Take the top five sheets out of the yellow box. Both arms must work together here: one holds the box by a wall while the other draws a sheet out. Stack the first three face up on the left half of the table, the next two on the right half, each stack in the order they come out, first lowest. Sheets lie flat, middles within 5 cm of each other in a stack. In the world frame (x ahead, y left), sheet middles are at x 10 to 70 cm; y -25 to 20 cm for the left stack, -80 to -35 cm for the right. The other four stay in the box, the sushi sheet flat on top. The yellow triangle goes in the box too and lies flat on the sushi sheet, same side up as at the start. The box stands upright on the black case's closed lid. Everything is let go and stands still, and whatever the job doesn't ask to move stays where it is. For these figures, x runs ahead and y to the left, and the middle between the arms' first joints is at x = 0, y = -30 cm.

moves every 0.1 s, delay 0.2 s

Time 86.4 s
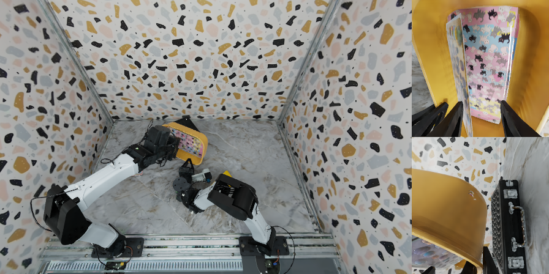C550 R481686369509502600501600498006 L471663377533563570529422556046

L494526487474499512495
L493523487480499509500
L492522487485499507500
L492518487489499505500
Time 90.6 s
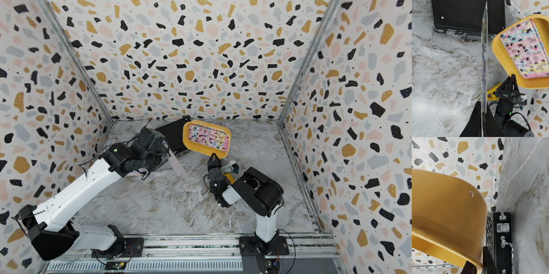C550 R514689380498507600504600493006 L461655352523578559580451534004

R532485512505477503495 L512495485526541528497
R531483511506477503495 L514497485526540528497
R530482510507476503495 L517502485526539529497
R528483509507476502495 L521505484527538529497
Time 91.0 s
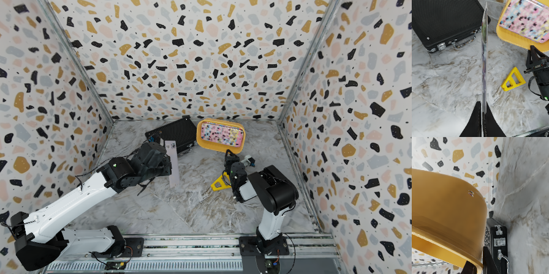C550 R533690386487510599502599490006 L465657345528572564596473488004

R528483509507475501495 L527512482528535531497
R528483511507475500495 L532518481530532533497
R510486508506479500495 L537524482532529533497
R493494501504483499495 L538528484533527533497
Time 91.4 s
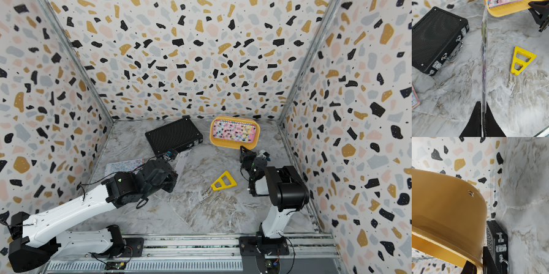C550 R550687391475508597499600492006 L472663337534566567585508448004

R480500495502486499495 L540532487533525533497
R481501495502489499495 L541530487533524532497
R488500497502493499495 L542528487533524530497
R492500498502495499495 L543527486533525530497
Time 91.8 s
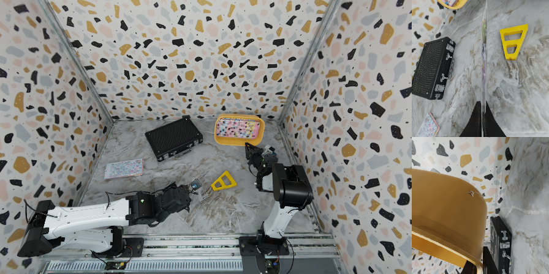C550 R554685393465505593499600495006 L484676328536559573553551432004

R494498499502497499495 L544527485532525529497
R496496500503498499495 L545527483532525529497
R498494500503499499495 L539526486528522525497
R500495501 L533524490525519521497
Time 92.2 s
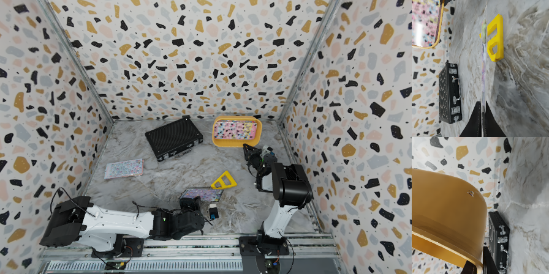C550 R552686392461506592499600493006 L494688322538551577517578440004

R501496501 L522521496518513513497
R501497501 L515519501512508507497
R501498501 L509518502507505502497
L508518502505503500497
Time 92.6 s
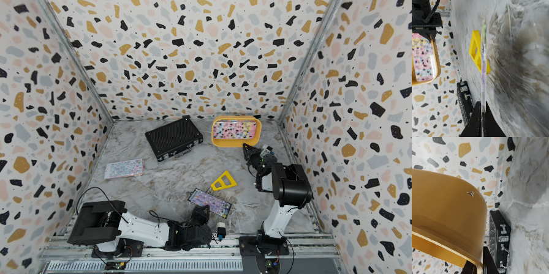C550 R551685392459504591500600496006 L504699317544543579482590461004

L505516502503502499497
L504514502
L503512502
L503512502
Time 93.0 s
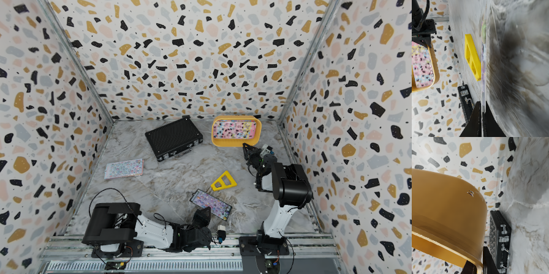C550 R551685392459504591500600496006 L506706318546540579477592467004

L502514501
L501515501
L501511501
L500507501
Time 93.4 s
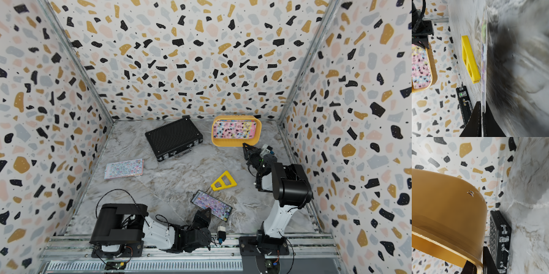C550 R551685392459504591500600496006 L507710318547539579479592467004

L500505501
L499505501
L499505501
L499505501
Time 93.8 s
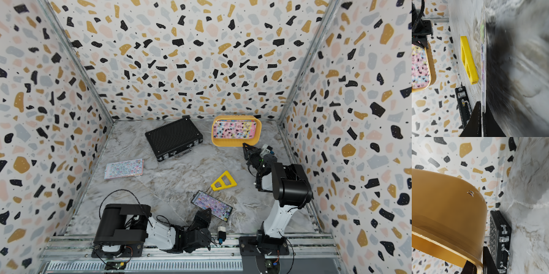C550 R551685392459504591500600496006 L507711318547538580480592468004

L499505501
L499504501
L499504501
L499504501
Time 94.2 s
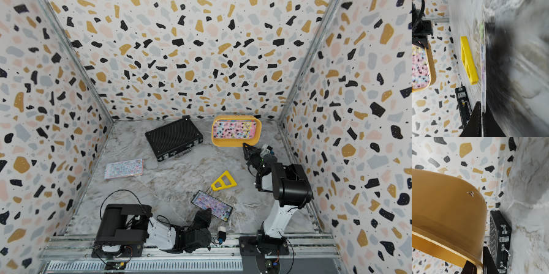C550 R551685392459504591500600496006 L507711318547538580480593468004

L499504501
L498504500
L498503500
L498503500
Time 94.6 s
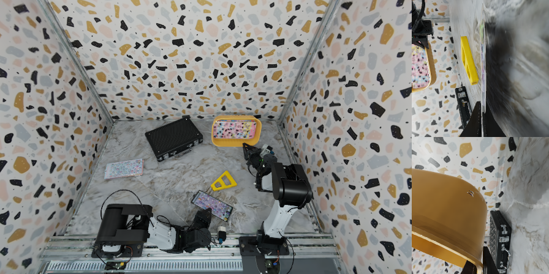C550 R551685392459504591500600496006 L507711318547537580481593468004

L498503500
L499503499
L499503499
L496504495495501505522
L494504491491501507522
L492502488487500508516
L497490486486499503500
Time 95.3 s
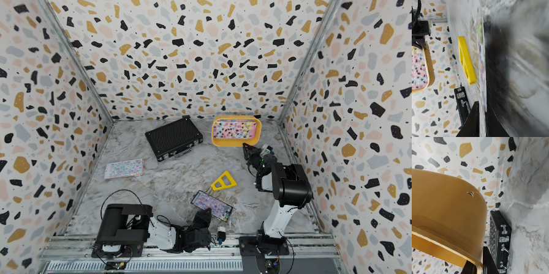C550 R551685392459504591500600496006 L506714318546541579475591466016

L498490484484499503500
L498490483484498503500
L498483482484496500500
L498476482485495496500
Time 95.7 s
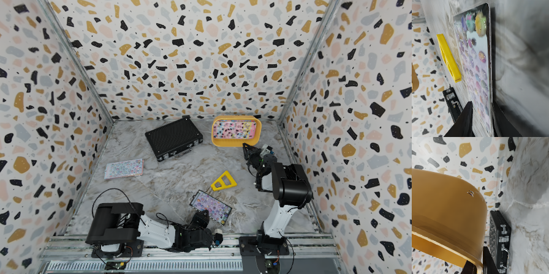C550 R551685392459504591500600496006 L503715315541554574467584457024

L498461483487491489500
L500448485489487483500
L497438493489482477500
L491434502488478473500
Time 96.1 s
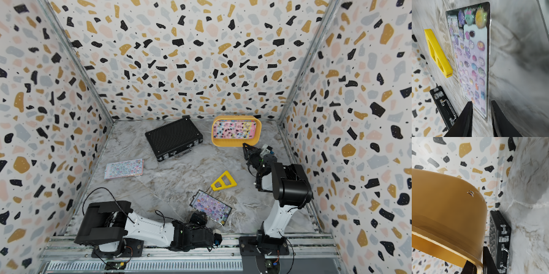C550 R551685392459504591500600496006 L499712311534567566467575442024

L479435516486473469500
L472435528484469465500
L468435535483467463500
L468435535483467462500
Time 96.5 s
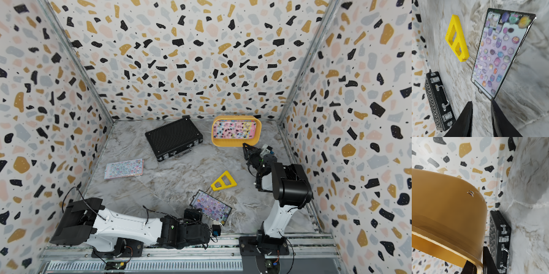C550 R551685392459504591500600496006 L496698311535567565490572432024

R483500494500504500495 L469435534483468461496
R465500488500507500495 L470434533483469461500
R451502482500510500495 L470435533484469461500
R451504479500513500495 L470435532484470461500
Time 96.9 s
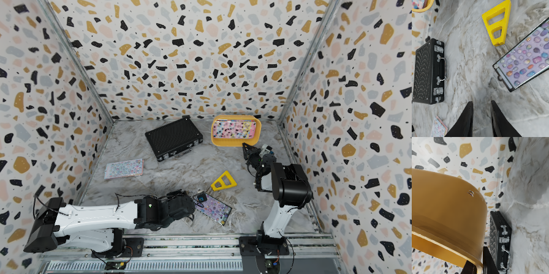C550 R551685393460504592500600496006 L483683324533567567537556426023

R460504481500518501495 L471440533484470461500
R468501484501522501495 L472444534484471461500
R470498484502523501495 L479454529485471456500
R471497484502523501495 L486461524486471451500
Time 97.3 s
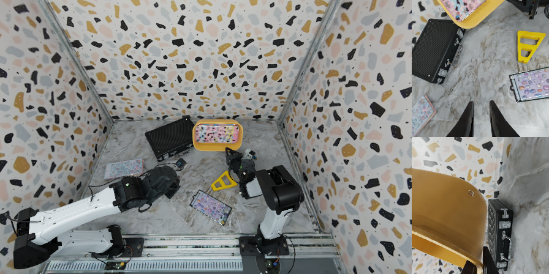C550 R526687385463506593503600494006 L470666339531567567579522443021

R472497486502523502495 L492467521487470447500
R470499489502523502495 L495466524489468444500
R470506489500523501495 L497467528490467443500
R469514487498523499495 L497469530490466443500
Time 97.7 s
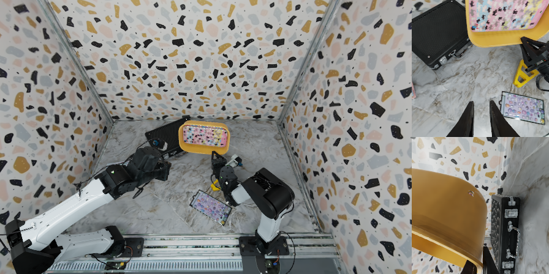C550 R509683378475502597502600498006 L462660348533567567594480474021

R468516485497522498495 L499468531491466443500
R467517485496522498495 L501468531491466443500
R467519484495521497495 L509472532493469449500
R466521483495520495495 L516476533495473455500
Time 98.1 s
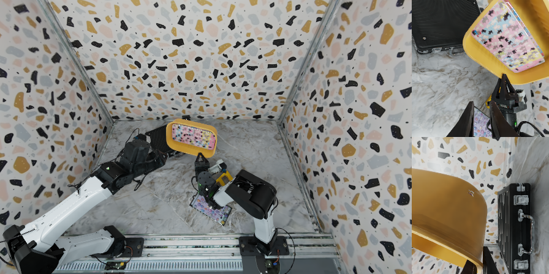C550 R492681374489499599498600501006 L458658356537560571576437514021

R483524489495516493495 L527481531497477461500
R499526494495512492495 L533482529499479466500
R510526498495509491495 L525477521503484474500
R512523501495507492495 L515471514506489482500
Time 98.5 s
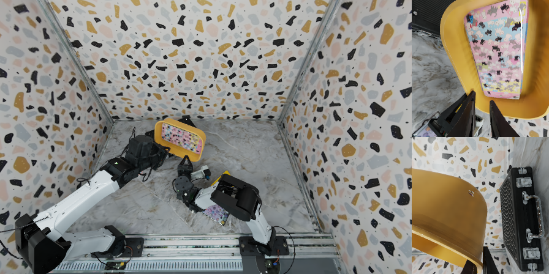C550 R478680369501498600495600502006 L462660365538557573542419541021

R508522501496504493495 L505464510509492487500
R505522501496503493495 L502464509510494490500
R504519501497502494495 L503466507510496492500
R503514501497501495495 L503466506509497493500
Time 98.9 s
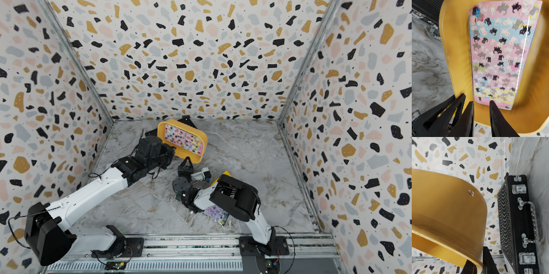C550 R480681368507500600496600501006 L467663367537556574530417548021

R502506500 L503469505509498494500
R501502500 L502476503507499495500
L501486500504500497500
L500495499
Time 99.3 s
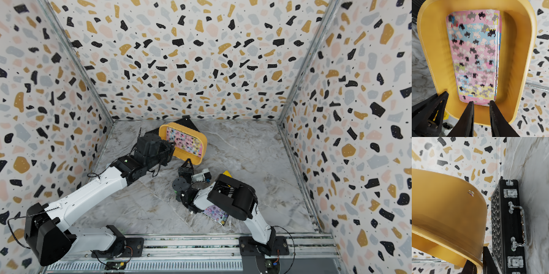C550 R481686369508502600502600497006 L467656369537549579523413544021

hold
hold
hold
hold
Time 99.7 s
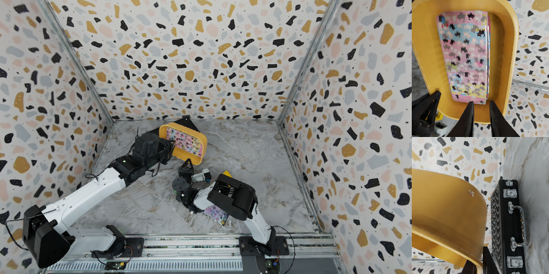C550 R481686369509502600502600497006 L467654370538546580521411541021

hold
L501502499
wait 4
L505504508
L509507516
R500498500 L513510524
L515514528500500500500
L514513530
R500498500 L512509531502500499500
L512506532503500499500
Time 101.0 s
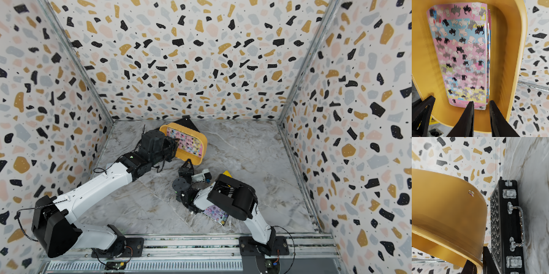C550 R481687369509503600503600497006 L471656374539547579522412542021

L512506532503500499500
R500498500 L511506528503500499500
R500498500 L508507523
R500498500 L505506519
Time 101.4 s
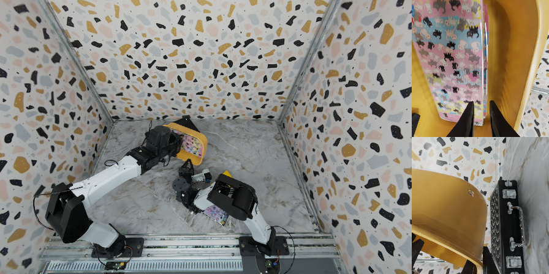C550 R481687369509503600503600497006 L476659383539547579521412542021

R500498500 L504505517
L504504516
L503506515
L502507512
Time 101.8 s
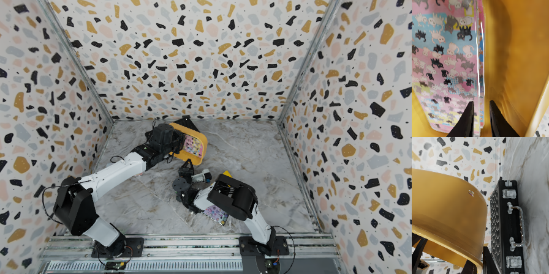C550 R481687369509503600502600497006 L478660387540545580520411541021

L500506510
L498508506
L497511504
L496514503
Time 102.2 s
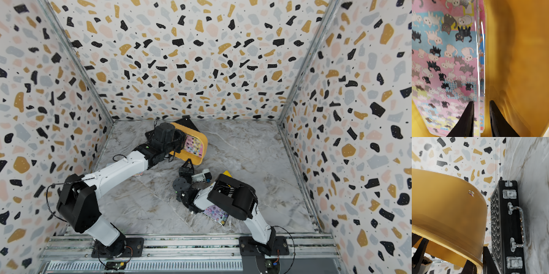C550 R481687369509502600502600497006 L479661388540545580520411541021

L495519501
L494521499
L494520498
L493517498
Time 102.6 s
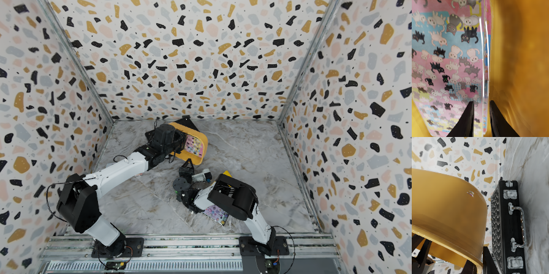C550 R482686369509502600502600497006 L479663388540545580520411540021

L493515497
L493514496
L492514496
L492514495498499503500
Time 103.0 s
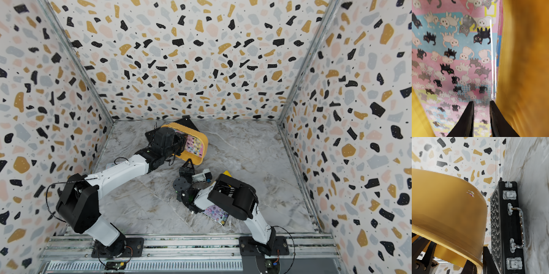C550 R482687369509503600502600497006 L479665388541543581519410539021

L492514495498499503500
L491514492497499503500
L489514489497499503500
L488514486497499503500
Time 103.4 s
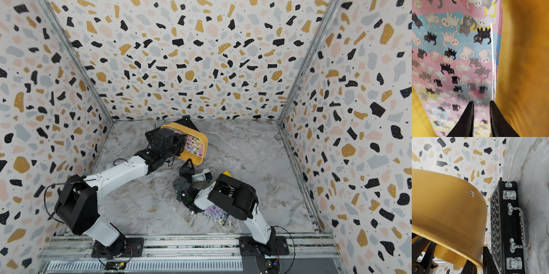C550 R482687369509503600502600497006 L478665387541542581518409538021

L487515484497499504500
L488515483497499504500
L488516483497499504500
L488516483496499504500
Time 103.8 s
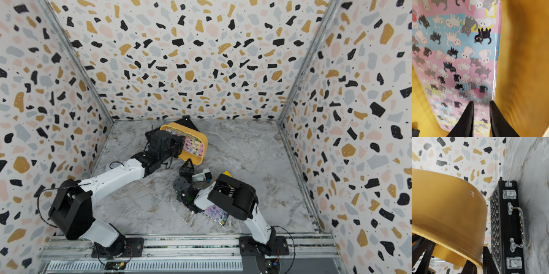C550 R481687369508503600502600497006 L476664384541541581518409537021

L487516484496499504500
L488517484496499504500
L488517483496499504500
L488518483497499504500
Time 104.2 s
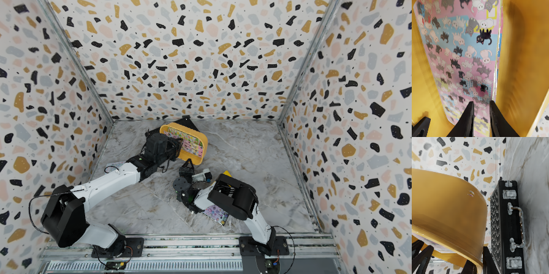C550 R481687369508503600502600497006 L474663380541541581518409537021

L488519483497498503500
L489519484497498503500
L490518486497498503500
L492517491497498503500
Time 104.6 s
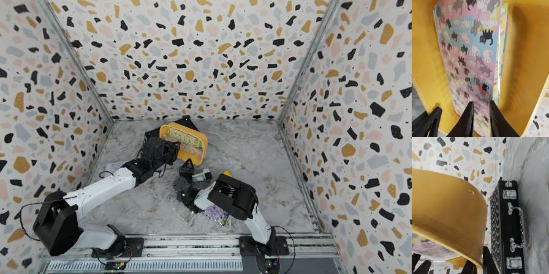C550 R481687369508503600502600497006 L471664376541542581519409537021

L494515494497498502500
L495513497497498502506
L496511499497499502506
L497509500497499502518
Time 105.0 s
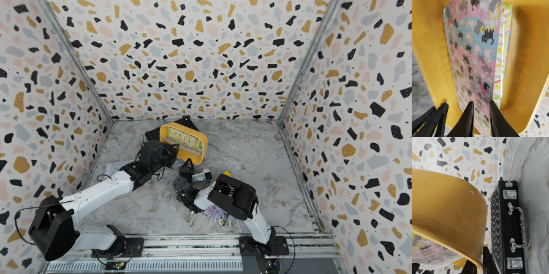C550 R481686369509503600502600497006 L470665373541542581519409537022

L498506501497499502515
L500502502498499502522
L501498504498499502515
L501499504498499501513
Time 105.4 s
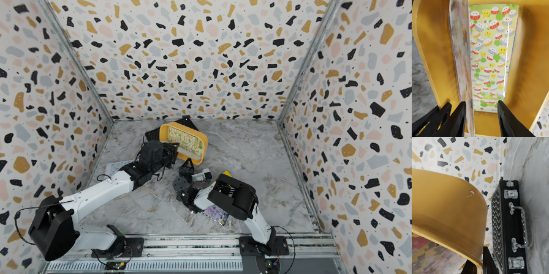C550 R481686369509502600501600498006 L470666373541543581520410538044

L500503504498499502506
L500509503497499502500
L500511502496499503500
L500512502491499505496
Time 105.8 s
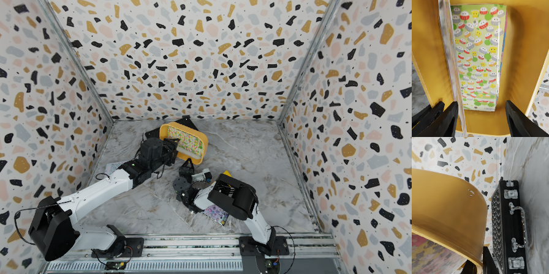C550 R481686369509502600501600498006 L470662373541542581519409538060

L500513502486499508500
L499515502482499509493
L498521499479499511495
L496528496476499512493
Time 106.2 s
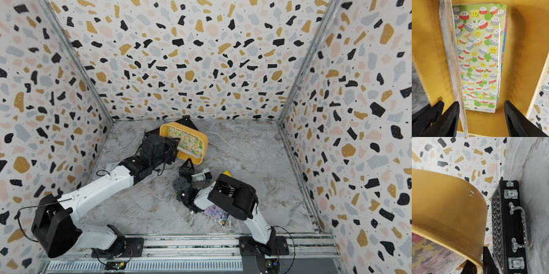C550 R481686369509502600501600498006 L471661374539548579522412542056

L494531495474499513495
L493531494474499513493
L491531493474499513495
L490531492474498514493
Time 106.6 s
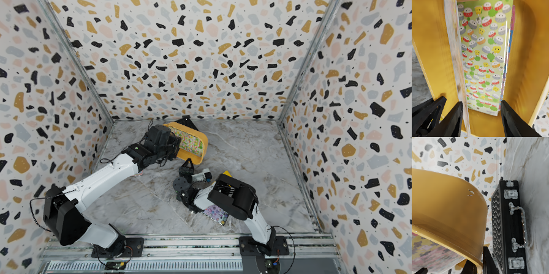C550 R481686369509502600501600498006 L472661375535563569529422556047

L490530491473498514495
L490528491479498511500
L489526489484498508500
L488524489489498506500
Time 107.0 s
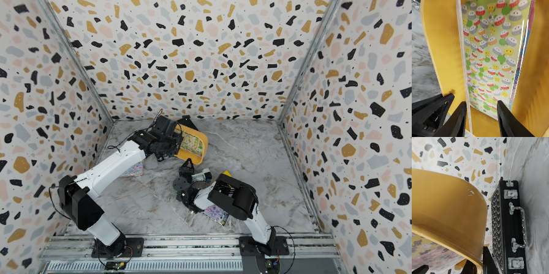C550 R481686369509502600502600498006 L473663376529577557536437569039

L491518494492498504500
L492515497494498503500
L493514498495498503500
L495513499495498503500
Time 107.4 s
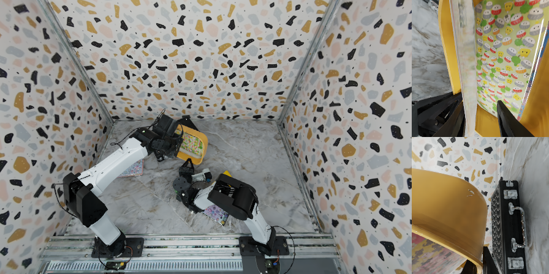C550 R481686369509502600502600497006 L472666374526582551538443573039

L497511499496499502500
L498508500
hold
hold
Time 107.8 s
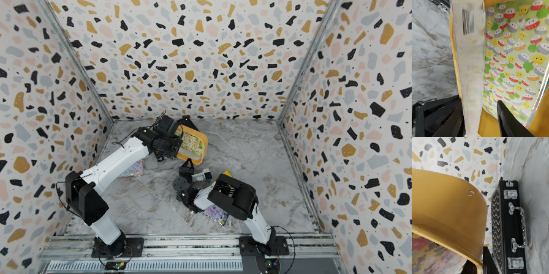C550 R481686369509502600502600497006 L470669373523585547538448576039

hold
hold
L501499500501500500461
L500499500501500500461
L501499500501500500483
